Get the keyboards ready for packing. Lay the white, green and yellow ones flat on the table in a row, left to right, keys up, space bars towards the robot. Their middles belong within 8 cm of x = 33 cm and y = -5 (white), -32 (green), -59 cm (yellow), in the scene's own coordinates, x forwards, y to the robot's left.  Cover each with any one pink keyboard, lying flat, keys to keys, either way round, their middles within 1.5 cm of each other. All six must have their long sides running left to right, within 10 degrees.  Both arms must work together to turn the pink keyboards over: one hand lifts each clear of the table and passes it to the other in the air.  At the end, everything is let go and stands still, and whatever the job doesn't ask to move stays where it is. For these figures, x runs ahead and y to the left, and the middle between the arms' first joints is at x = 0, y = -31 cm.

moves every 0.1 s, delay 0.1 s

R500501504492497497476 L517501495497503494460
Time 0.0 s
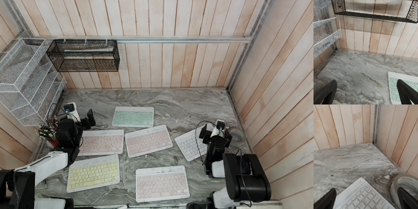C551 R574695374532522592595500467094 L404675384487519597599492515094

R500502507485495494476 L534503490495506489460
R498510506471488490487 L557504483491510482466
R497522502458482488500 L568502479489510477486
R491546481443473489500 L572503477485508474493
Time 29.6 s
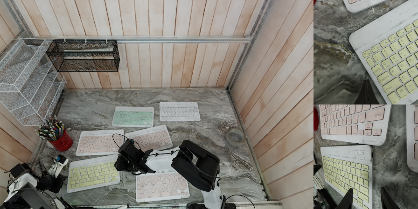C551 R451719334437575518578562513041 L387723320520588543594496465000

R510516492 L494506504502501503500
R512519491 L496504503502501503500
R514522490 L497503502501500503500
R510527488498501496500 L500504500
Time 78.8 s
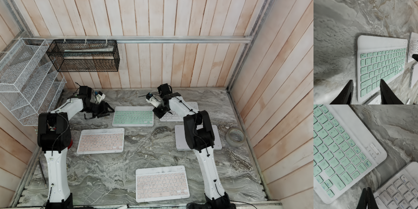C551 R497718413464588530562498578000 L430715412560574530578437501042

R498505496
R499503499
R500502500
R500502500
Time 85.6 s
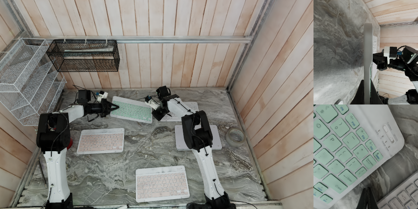C551 R496723412464589527561501579000 L442703412589534531535406501006

R510462467496508508540
R505451442492514513528 L501494500
R500442432491518517500 L501487500
R495440427489521520500 L510482486
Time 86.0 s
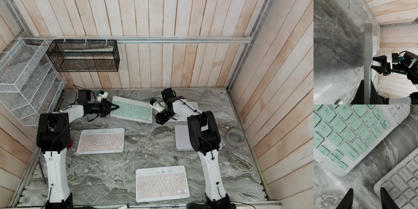C551 R502718398462590520568512572041 L442703412589534531535406502006

R492444425486522521500 L520479472
R492452422482522520500 L532476453
R493458419479522519500 L544477444500499501495
R495463415475522517500 L549483441501498503495
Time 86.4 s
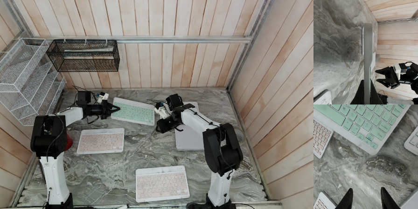C551 R501702374451585517577534554041 L448696401590533529534406502006

R497466410472522516500 L547488443501496503495
R499474411470521514500 L541498449502494503495
R500481411468520512500 L536506454502493503495
R501493425471517508500 L527515468502492503495
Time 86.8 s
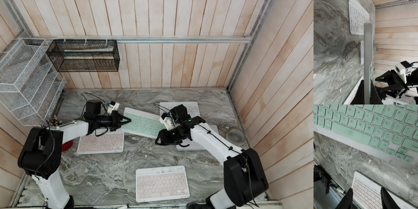C551 R500692348440580508578556527041 L465691378591535524536407501006

R501501438475514506500 L519520480502491503495
R501504462483510503500 L508515497503491502495
R502504479489507501500 L500509506503491501495
R501501491495504501500 L496502511504492501495
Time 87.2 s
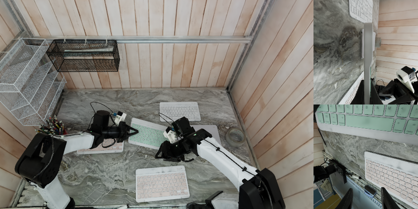C551 R501691331436577498577564504041 L473696367590537524538407503006

R501500493 L496502509504493501495
R501501493 L496504507502494501495
R502501493 L496505506502495501495
R501500494 L496504505502496501495
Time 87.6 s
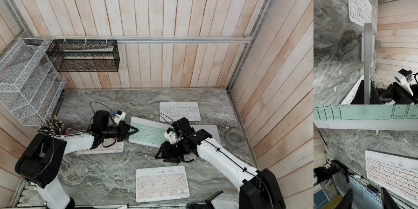C551 R501691330436577497577564500041 L473696369589536527537407502006

R500499497 L498503503501497501495
L499502502
hold
hold
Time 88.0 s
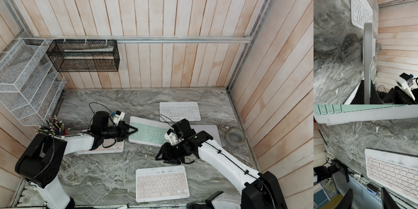C551 R501691329436577497577564500041 L472696370588537530538408502006

hold
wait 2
L500512499
L500523499
L500526500
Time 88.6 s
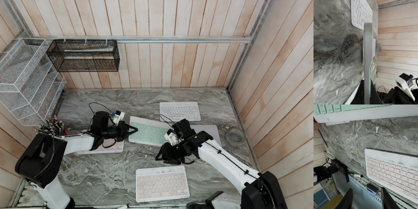C551 R501691329436577497577564500041 L472697370588537531538408501006

L500526500
L501515500499501500527
L503504501501501499527
L497508501500501507520
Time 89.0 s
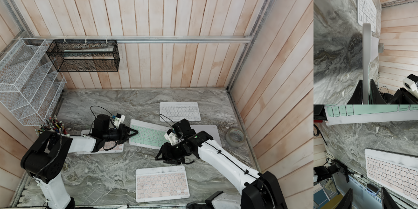C551 R501691329436576497576564500041 L472702370588537531538408502021

L490516500498501516500
L481528500498500523500
L475533500499500526500
L470536498498500520500
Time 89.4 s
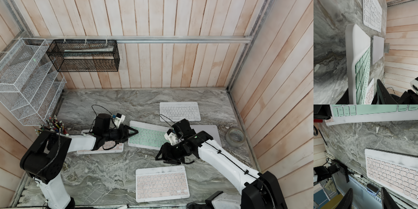C551 R501691329436576497576564500041 L470705370583546531548412501032

L469536498497500514500
L475528499498500509500
L478525496497500507500
L479526492495501505500
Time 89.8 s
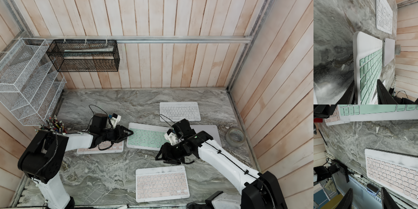C551 R501691329436576497576564500041 L463709372578553533557418498032

L479526491494501505500
L480524490493501504500
L485514488493502506500
L486507486492502508500
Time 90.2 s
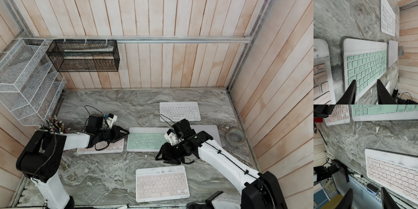C551 R501691329436576497576564500041 L458711373576555536559419498032

L490506486492502507500
L492503491494501506500
L493505495495501505500
L494508496495500504500
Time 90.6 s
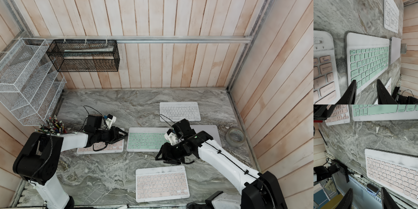C551 R501691329436576497576564500041 L456711370575558532562422499032

L494508496495500504500
L494507497496500503500
L495506497496500503500
L497506497496500502500
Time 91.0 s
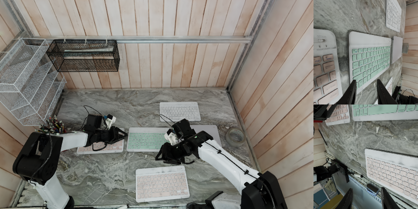C551 R501691329436576497576564500041 L455712370574560531563423500032

L498505497497500501500
L499504498
L500503499
L500503500
